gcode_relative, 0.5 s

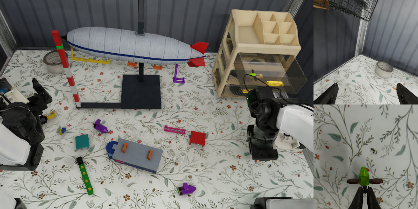R 203 -353 60, 7 -27 -96, -99 11 -11, 5. L 376 368 152, 90 44 3, 42 -89 19, 88. Camera -122 2 696, 63 -6 -78, -4 -100 5

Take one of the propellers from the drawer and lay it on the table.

T1 G91 G1 X0.1 Y0.5 Z-8.7 A0.5 B0.2 C0.2 S0.0
